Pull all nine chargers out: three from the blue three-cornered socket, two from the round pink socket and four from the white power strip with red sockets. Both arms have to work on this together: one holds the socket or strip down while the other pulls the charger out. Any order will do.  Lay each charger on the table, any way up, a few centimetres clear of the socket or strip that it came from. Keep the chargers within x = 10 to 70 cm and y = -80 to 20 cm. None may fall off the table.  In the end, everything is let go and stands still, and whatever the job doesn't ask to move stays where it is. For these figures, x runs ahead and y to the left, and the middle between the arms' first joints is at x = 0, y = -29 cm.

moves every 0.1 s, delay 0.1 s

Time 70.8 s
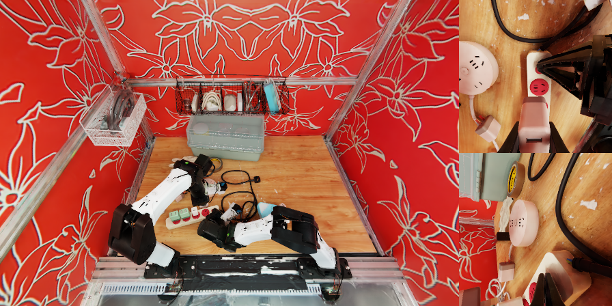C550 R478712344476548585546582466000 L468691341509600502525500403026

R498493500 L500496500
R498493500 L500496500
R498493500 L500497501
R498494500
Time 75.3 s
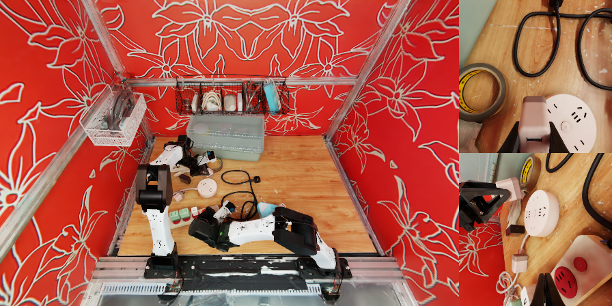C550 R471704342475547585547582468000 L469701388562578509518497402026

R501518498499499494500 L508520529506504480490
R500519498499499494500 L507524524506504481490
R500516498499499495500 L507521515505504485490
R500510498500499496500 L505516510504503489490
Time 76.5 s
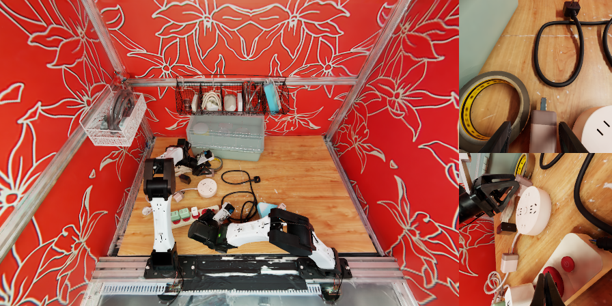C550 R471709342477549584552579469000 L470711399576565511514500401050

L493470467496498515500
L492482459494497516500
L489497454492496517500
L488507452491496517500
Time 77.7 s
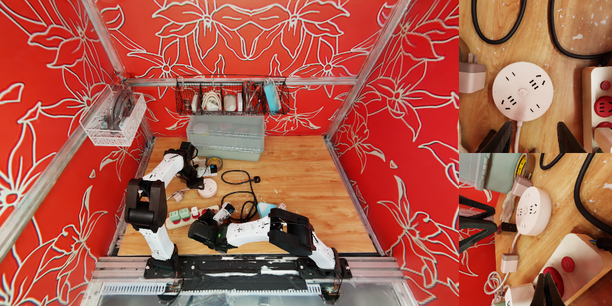C550 R471708342477548584552579469000 L463698367533594507519501402047

L486495453493495518500
L487494452493495517500
L487495456494495516500
L488497458494495515500
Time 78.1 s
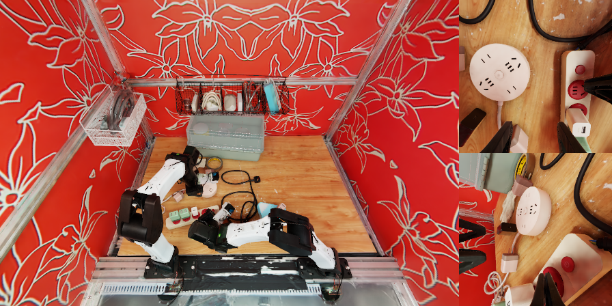C550 R471708342477548584552579469000 L461695355517598505521502402047

L488497462494495513500
L489499471495495510500
L490504475495496509500
L492508478495496508500
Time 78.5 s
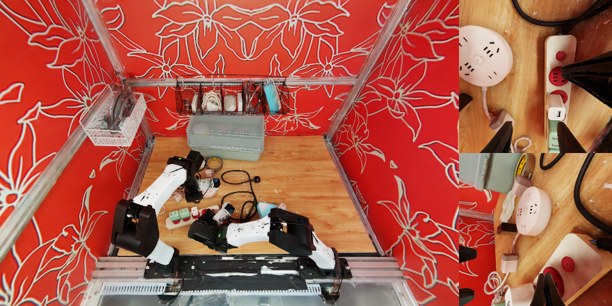C550 R471708342477548584552579469000 L460693347507600504523502403047

L493509479496497507500
L493508481497497506500
L494507483497497506500
L495507484498498505500
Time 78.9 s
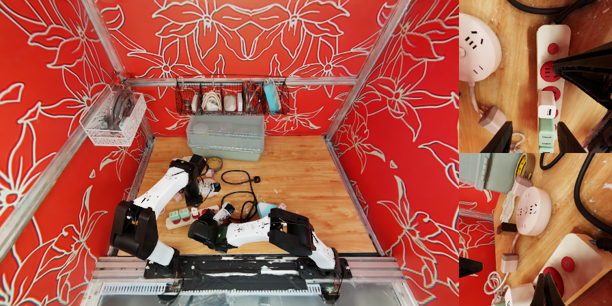C550 R471708342477548584552579469000 L459695344502600501524501403047

L495508484497498505500
L494506486497498504500
L495504490498498503500
L496502492499498503500
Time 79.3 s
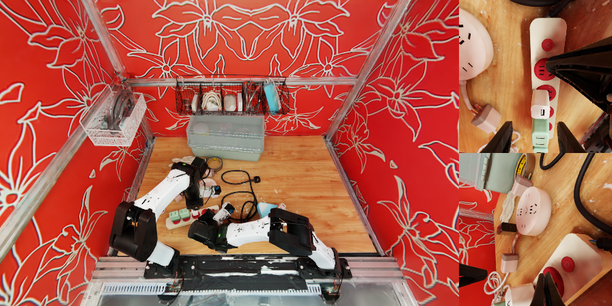C550 R471708342477548584552579469000 L459697341498600500524501403047

L496502492499498502500
L496502491
L496503492
L497502493
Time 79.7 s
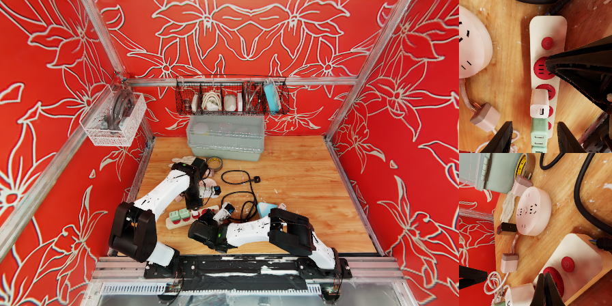C550 R471708342477548584552579469000 L458697340497600500525501403047

L498501496
L499501497
L500500498
hold
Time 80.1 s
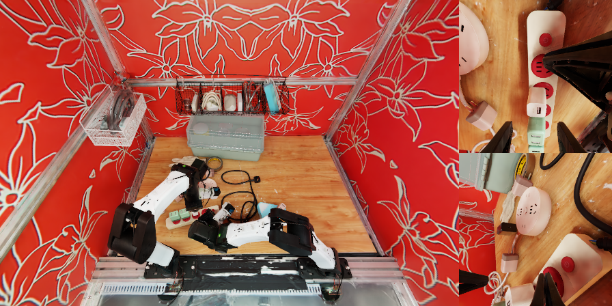C550 R471708342477548584552579469000 L458697339496600500526501404047

hold
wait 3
R499507500 L499504500
R498514499 L499507500
R502526496497500496500 L499515500
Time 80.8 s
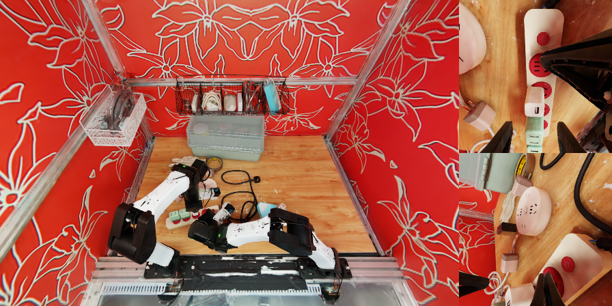C550 R471708342477548584552579469000 L458698338496600498526500404047

R506538493495498492500 L500521504
R507535494495498492500 L501525506
R505526494495498495500 L503526509503501499500
R504524494495498495500 L503523510503501499500
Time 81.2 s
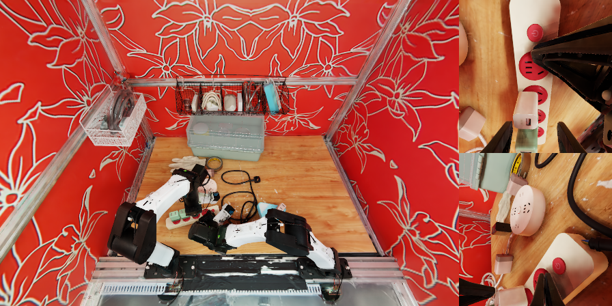C550 R472712342478549585553578468000 L457703336495600497526498404047

R505525494495498495500 L503519511
R505525494495498495500 L503513510
R505525494495498495500 L503508510
R509535491493497491500 L502506508501501499465
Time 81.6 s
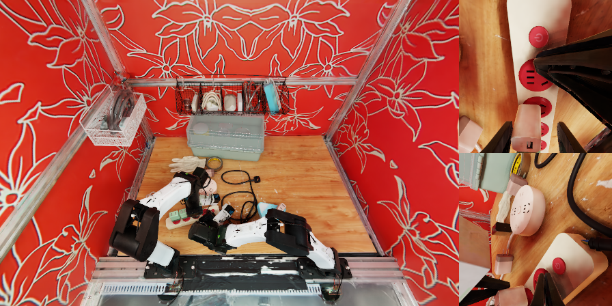C550 R472712342478549585553579468000 L457708337496600498526499404047

R514545488491495487500 L501505506501501500465
R517551487489495484500 L501504504500501499482
R521557485487494482500 L502503502499501499488
R521557485487494482500 L503493505501501499488
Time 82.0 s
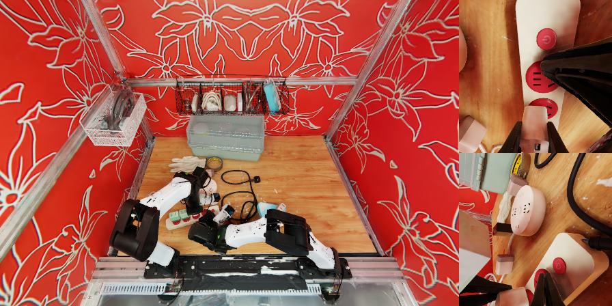C550 R472712342478548585552579468000 L457708338495600500526501404025

R521557485487494482500 L504482507502501498488
R521557485487494482500 L503468507
R521557485487494482500 L503455506502501498490
R517549487489494484500 L503451505502501498490
R513540490491495487500 L503454504503501498490
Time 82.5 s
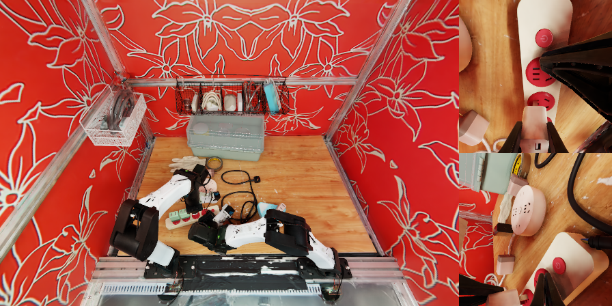C550 R471712342478548585551580468000 L457702339495600499526501404025

R510530492493496490500 L500472496
R507523494495497492500 L498486490496501500490
R505518495496497494500 L498491493497501500490
R503514497497498495500 L500490497
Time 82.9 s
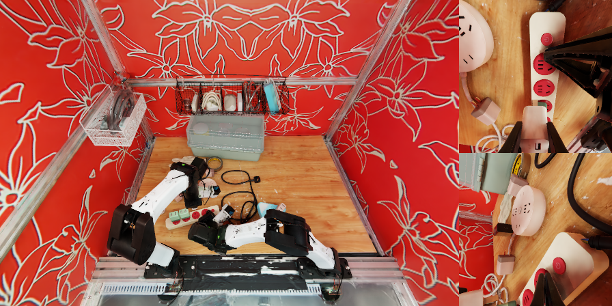C550 R471712342478548585551580468000 L457695340496600500526502404025

R502511497497498496500 L501491499
R501508498498498497500 L501491500
R500505498498498498500 L501492501500501499490
R500502499499499498500 L501492501
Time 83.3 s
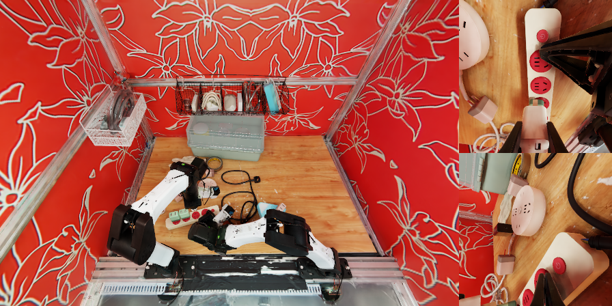C550 R471712342478548585551580468000 L457694339495600499526500404025

R499500499499499499500 L502492501
R498497500 L502493501
R498495500499499500500 L501494501
R497496499 L501496500
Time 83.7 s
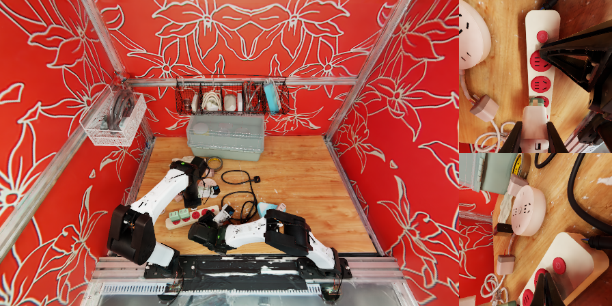C550 R471712342478548585551580468000 L457693339495600499526500403025

R498496499 L500498499
R498496499
R497496499
R497496499
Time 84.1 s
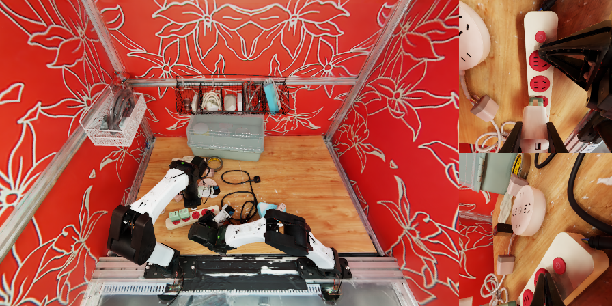C550 R471712342478548585551580468000 L457692339496600498525500403025

R498496500
R498496500
R498496500
R498496500
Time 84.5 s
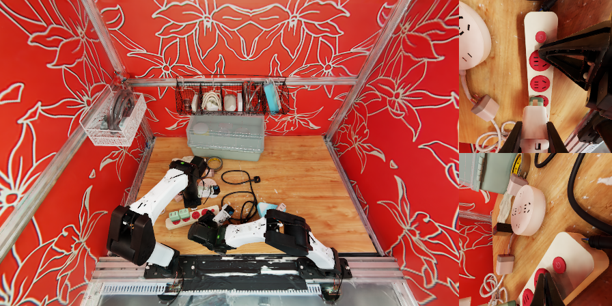C550 R471712342479548585552579468000 L457692339496600499525500403025

R498496500
R498496500
R499496501
R499496501
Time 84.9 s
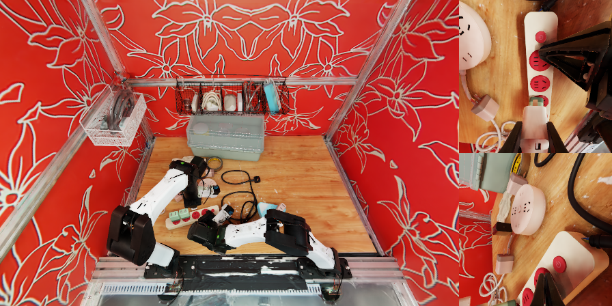C550 R471712341478549585552579468000 L457692339496600499525500403025

R499488501 L495489501503494497490
R499479500 L490479501507488494490
R499480501 L481475501511483492490
R500480502 L475477499512480490490
R499481503503501503500 L470488498511479490490
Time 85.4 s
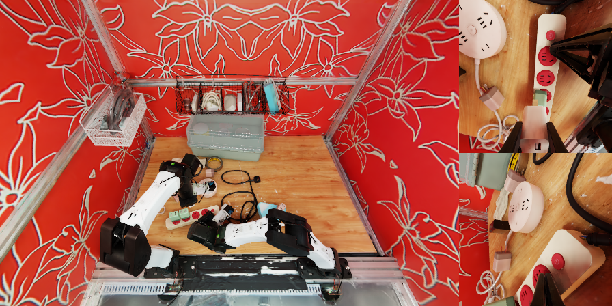C550 R471712340478552583555577466000 L454685340502600509535508407025

R498481504504502504500 L468500496509479489490
R498481504504502504500 L468510497509479489490
R498481505504502504500 L470512501511481488490
R498482505504502504500 L472512503513482488490
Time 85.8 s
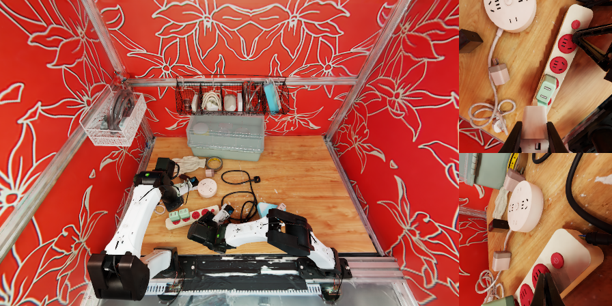C550 R471711340478552582555576466000 L441683337508597521559512420025

R499484504504502503500 L473512505515483488490
R499489504504502502500 L474513505516484489490
R499494503503502502500 L475514506517485489490
R499498502 L475515506517485489490
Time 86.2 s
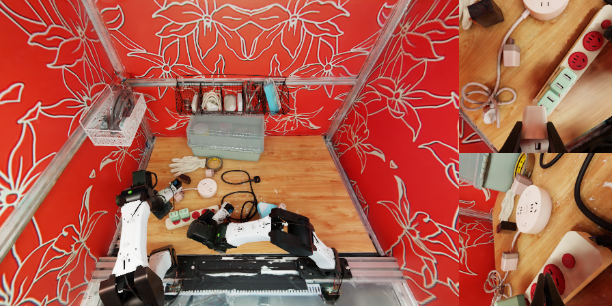C550 R471707341478550584553578468000 L431687334511593535577514438025

L475516505518485489490
L475517504518485489490
L475518503519485490490
R500502500 L475520502519486490490
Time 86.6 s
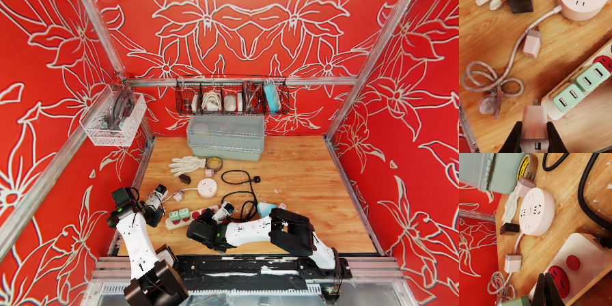C550 R471706342478548585552580468000 L421693331511586549591511460025

R500503500 L475522501520486491490
R500503499 L476525500519487492490
R500503499 L479524501518489493490
R500503500 L483519503516492496490
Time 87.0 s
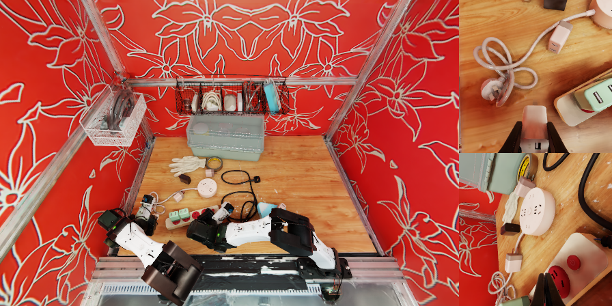C550 R471706342478548585551580468000 L413701328507577563598505482025

R500503499 L486517504514494497490
R500503500 L489514504513495499490
R501503499 L491512503511496500490
R501503499 L492510503510496500490
